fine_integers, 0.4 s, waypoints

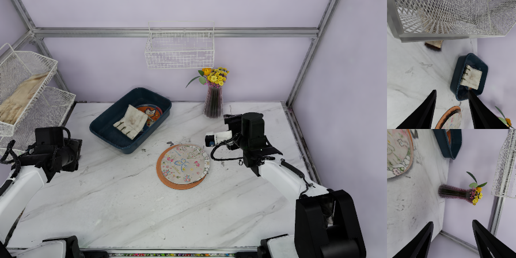R 411 -194 203, 85 30 -43, 41 14 90, 66. L 326 353 161, 67 17 -73, 74 -17 65, 55. Camera -129 -74 824, 64 1 -76, 0 -100 0
41133,-19397,20257,12946,18209,11558,6635,32553,35282,16121,19556,17630,9250,5525

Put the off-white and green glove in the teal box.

39924,-22303,18445,13594,18297,10814,6974,32549,35255,16108,19552,17612,9244,5524
